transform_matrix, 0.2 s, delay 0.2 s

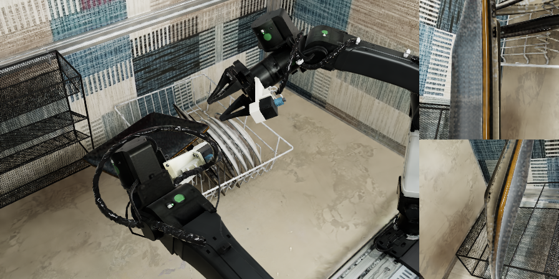R 344 33 363, 26 84 -47, 30 39 87, 49. L 308 209 335, 71 -58 -41, -57 -11 -82, 8. Camera -191 520 910, 57 -49 -66, -65 -76 1
right matrix: -0.917 0.302 0.261 0.344 0.369 0.390 0.844 0.033 0.153 0.870 -0.468 0.363; gripper: 0.049
left matrix: -0.426 -0.567 0.705 0.308 -0.809 -0.111 -0.578 0.209 0.405 -0.817 -0.411 0.335; gripper: 0.008

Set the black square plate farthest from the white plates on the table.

right matrix: -0.921 0.329 0.210 0.367 0.347 0.443 0.827 0.077 0.179 0.834 -0.522 0.341; gripper: 0.048
left matrix: -0.422 -0.565 0.709 0.308 -0.813 -0.111 -0.572 0.210 0.401 -0.818 -0.413 0.337; gripper: 0.000
